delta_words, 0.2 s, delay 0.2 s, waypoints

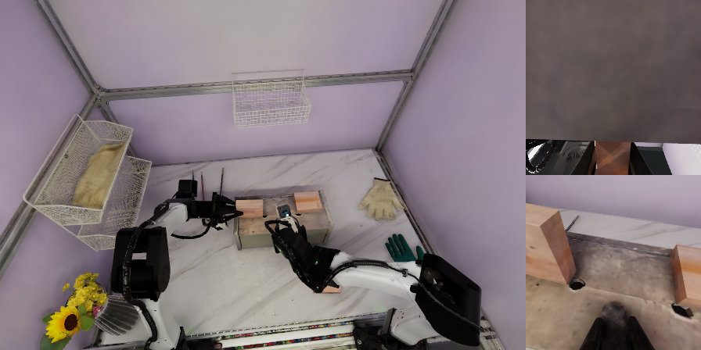R 49 725 380, -23 44 87, 96 -6 29, 22. L -89 702 420, 100 7 3, -3 3 100, 21. Camera 882, -1 78 63, 100 2 0

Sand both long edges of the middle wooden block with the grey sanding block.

R left 14 down 3 tipnear 1 ccw 2 tipleft 3 close 22 L right 1 up 5 near 2 tipaway 1 tipright 2 close 21
